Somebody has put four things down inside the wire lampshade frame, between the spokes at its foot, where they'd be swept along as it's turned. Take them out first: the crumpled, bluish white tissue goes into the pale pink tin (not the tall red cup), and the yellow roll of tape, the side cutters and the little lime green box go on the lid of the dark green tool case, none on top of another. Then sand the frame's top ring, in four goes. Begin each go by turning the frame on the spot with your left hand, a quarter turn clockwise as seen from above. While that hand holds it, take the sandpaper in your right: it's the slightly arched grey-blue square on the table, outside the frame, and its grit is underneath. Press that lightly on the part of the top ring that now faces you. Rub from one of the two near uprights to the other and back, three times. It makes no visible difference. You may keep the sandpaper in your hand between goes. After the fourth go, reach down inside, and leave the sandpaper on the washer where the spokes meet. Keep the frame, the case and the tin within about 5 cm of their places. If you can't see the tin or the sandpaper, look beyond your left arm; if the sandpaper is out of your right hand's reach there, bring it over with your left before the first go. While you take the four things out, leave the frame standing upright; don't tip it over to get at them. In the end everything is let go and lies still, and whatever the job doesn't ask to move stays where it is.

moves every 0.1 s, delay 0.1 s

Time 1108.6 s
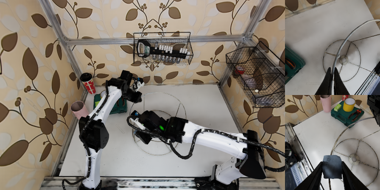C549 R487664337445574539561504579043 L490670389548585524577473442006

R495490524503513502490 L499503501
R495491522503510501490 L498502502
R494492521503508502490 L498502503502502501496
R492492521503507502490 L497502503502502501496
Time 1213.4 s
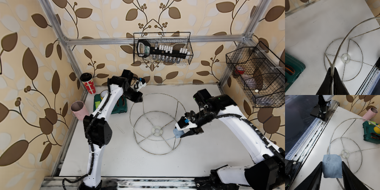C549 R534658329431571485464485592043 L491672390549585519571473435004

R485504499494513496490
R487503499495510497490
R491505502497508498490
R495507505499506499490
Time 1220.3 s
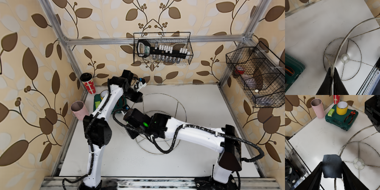C549 R477663343451574546573507568043 L491672390550585519571473434003

R502503512501503499490 L498498503
R502503512501503499490 L498498502
R502503512502503499490 L499498502
R502503512502503499490 L499498501
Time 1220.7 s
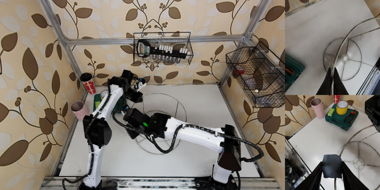C549 R477663343451574546573507568043 L491672390550585519571473434003

R500500500500500500490 L499498501
L499499501
L499499501
hold
L499499501
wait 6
R508509491498494496490
R516518482496487492490
R517520481495487491490
R523521473492483487490
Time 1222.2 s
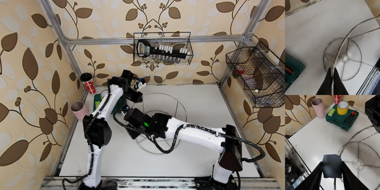C549 R477663343450574545571506570043 L491672390549585519572473436003

R527522464489479482490
R532519460487475478490
R537516458485473474490
R537514457487473476490 L498499501
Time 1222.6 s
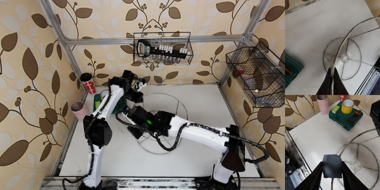C549 R480663341450578538561501579043 L492672389549585519572472437003

R534512460490474480490 L497499503502502500497
R533511465493477486490 L498499504502502500497
R536509464494479490490 L498499505503502500497
R540510464493482491490 L498500505503502500498
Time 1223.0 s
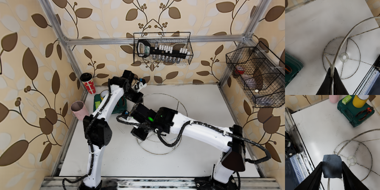C549 R485663335453584526544497590043 L492671388549585518572472436003

R537510468494485492490 L499501506
R530508474494487493490 L499501506
R525507479495489494490 L501501505
R521507481495491495490 L502501504
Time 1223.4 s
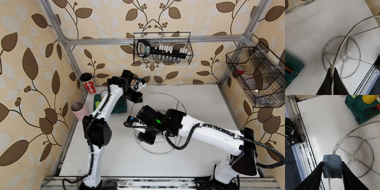C549 R492664330453586519533497594043 L491671389549585518571472435003

R521506482496493495490 L502501504
R522506483496494495490 L502501504
R524506483496494495490 L502501504
R523506484496495495490 L502501503
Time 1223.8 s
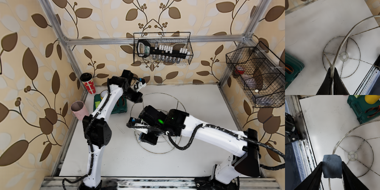C549 R494664329453586518530497595043 L491671389549585518571472435003

R520506485496496495490 L502501503
R517506487496497495490 L502502503
R515506488496497495490 L502502503
R515506488496498495490 L502502503
